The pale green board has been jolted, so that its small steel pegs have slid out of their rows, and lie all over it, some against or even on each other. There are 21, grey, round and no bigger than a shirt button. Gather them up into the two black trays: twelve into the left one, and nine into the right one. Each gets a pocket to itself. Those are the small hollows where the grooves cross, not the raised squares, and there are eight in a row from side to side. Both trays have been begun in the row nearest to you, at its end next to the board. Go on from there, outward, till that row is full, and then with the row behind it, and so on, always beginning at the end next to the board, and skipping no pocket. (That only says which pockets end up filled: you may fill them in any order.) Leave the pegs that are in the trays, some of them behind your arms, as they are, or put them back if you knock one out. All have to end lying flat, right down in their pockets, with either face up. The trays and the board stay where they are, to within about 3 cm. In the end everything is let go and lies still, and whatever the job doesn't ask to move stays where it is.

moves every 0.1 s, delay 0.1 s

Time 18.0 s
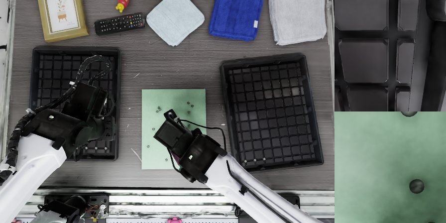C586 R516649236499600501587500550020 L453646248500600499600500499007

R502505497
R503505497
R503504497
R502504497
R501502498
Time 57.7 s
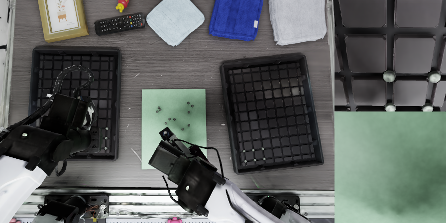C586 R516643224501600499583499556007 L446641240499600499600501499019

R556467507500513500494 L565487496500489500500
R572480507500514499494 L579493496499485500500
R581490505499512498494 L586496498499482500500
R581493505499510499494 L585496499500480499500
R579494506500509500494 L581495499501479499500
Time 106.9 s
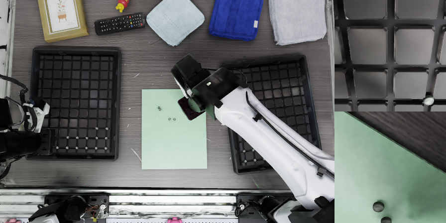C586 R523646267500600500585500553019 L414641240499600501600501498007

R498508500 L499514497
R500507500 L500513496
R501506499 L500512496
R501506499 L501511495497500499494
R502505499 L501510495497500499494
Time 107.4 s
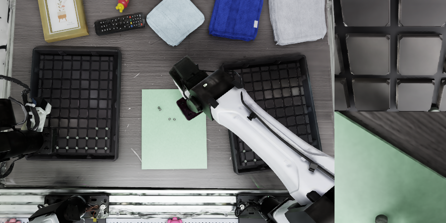C586 R522649267500600501584500554019 L413644241499600502600501498007

R501505499 L501510494497500499494
R502504498 L501509494496500499494
R502503498 L501509494496500499494
R502503498 L501508494496500499494
R502502498 L501507494497500499494
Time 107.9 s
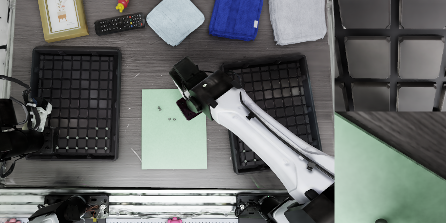C586 R522649267500600501584500554019 L413645241499600502600501498007

R501502499 L501506495
L501504496
L500502498
hold
hold
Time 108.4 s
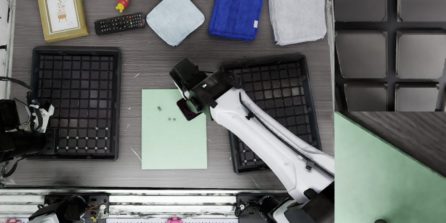C586 R523650267500600500584500553019 L414646239500600499600500498007

hold
hold
R500500500500500500480 L500500500500499500514
R500500500500500500480 L500500500500499500514
R500500500499500500493 L500500500500499500511
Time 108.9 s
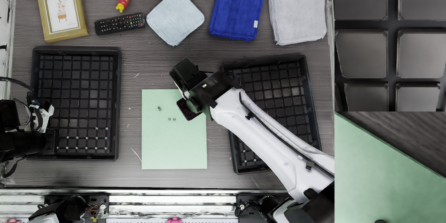C586 R523650267500600500585500553007 L414646239500600499600500498014

R500500500500500500494
R500500500500500500494
hold
R500494500 L500495500
R500488500 L500491500
R501476499 L501482501500501500500
R502464500 L502473502
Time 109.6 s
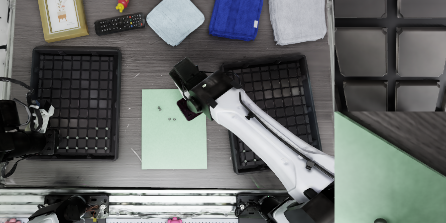C586 R523650266500600499585500553007 L414646238500600498600500498019

R511455497501503501494 L512470506501508500500
R521450492501505501494 L522471507502515500500
R543453481501508501494 L544480508500524500500
R561460474502510501494 L559486509500530500500
R577474466501512501494 L573490513500532500500
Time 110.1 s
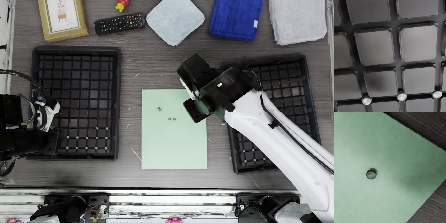C586 R530639263501600499587500549007 L422639241500600498598500482019

R581482465502511501494 L577492516501531500500
R580487467503510502494 L580493519501529500500
R578489470504508502494 L581495519501528500500
R576490472505506503494 L581495520501527499500
R576491471505505502494 L582495520502527499500
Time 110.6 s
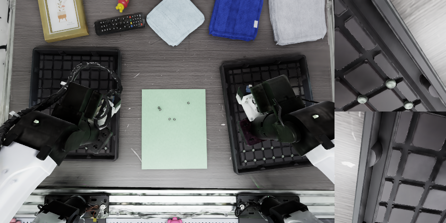C586 R564635246502600496596500530007 L454638246498600498579500438019

R577492468504504502494 L582495519501528499500
R577493467504502501494 L583495517501530499500
R572494466502501501494 L578495515500531499500
R566496466502499501494 L573496512500533500500
R550500473501498501494 L556499507499532501500
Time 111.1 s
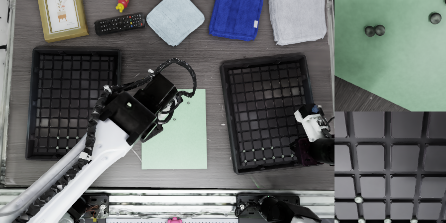C586 R598634233500600499600500510007 L488639254500600501550501413019

R536505479502497501494 L542503503498531501500
R518510489502495500494 L521509499498524502500
R509514496503495500494 L511512497498518502500
R503514501503495500494 L505512497499511501500
R502511503503496499494 L505511497499507500500
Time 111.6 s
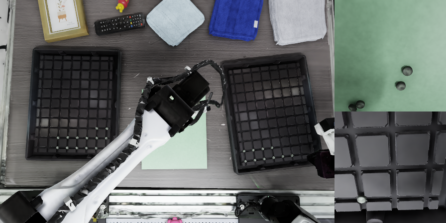C586 R610638225499600497600501507007 L501642257499600500523500403019

R502505504503497499494 L505508497500505500500
R502501504503498499494 L504507497499504500500
R501499503503498500494 L505505497499504500500
R500499502502498500494 L504504496499503500500
L504504496499503500500
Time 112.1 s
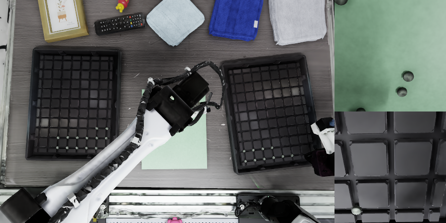C586 R610640226500600498600500509007 L501643257499600500520500402019

L504504496
L503504496
L502503497
L501501498
hold
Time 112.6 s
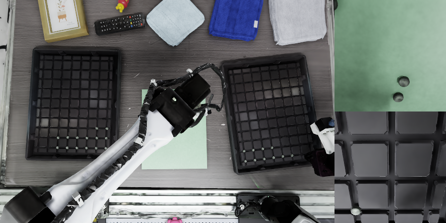C586 R611640226500600498599500510007 L502644256499600500518500402019

R499498501
R499498501
hold
hold
hold
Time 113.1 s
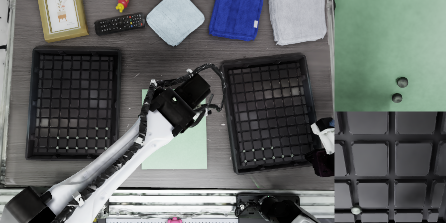C586 R610640226500600499599500511007 L502644256499600499517499402019

hold
R500504500 L501503499
R501508500 L502507499
R502511500 L503511498
R502513501 L503513498
R503513502 L503513499
